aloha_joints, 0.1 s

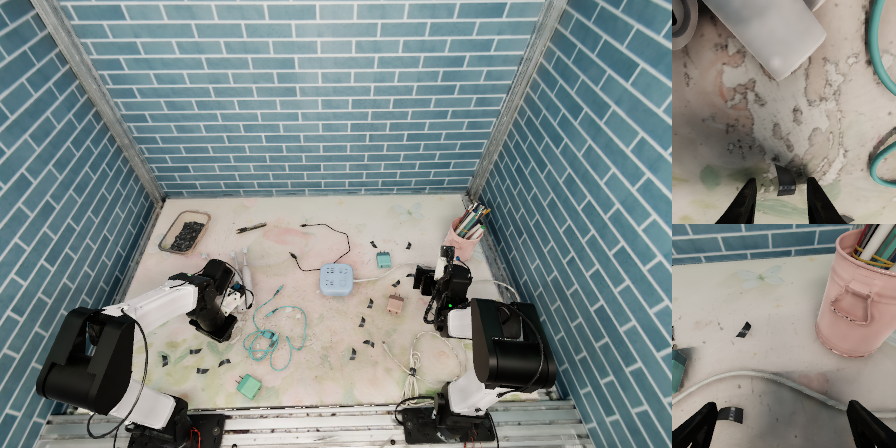R joints -7 90 21 41 -1 1, 377 -348 62, 88 -10 -47, -12 -99 -1, 92. L joints -14 88 45 -47 0 12, 223 246 17, 0 1 -100, -46 -89 -1, 36. Camera -133 -47 881, 65 -2 -76, -3 -100 0
[-0.253, 1.543, 0.793, -0.821, -0.009, 0.214, 0.39, -0.124, 1.564, 0.373, 0.719, -0.011, 0.013, 1.00]

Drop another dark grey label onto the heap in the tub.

[-0.256, 1.541, 0.799, -0.848, 0.000, 0.206, 0.39, -0.124, 1.564, 0.373, 0.719, -0.011, 0.013, 1.00]
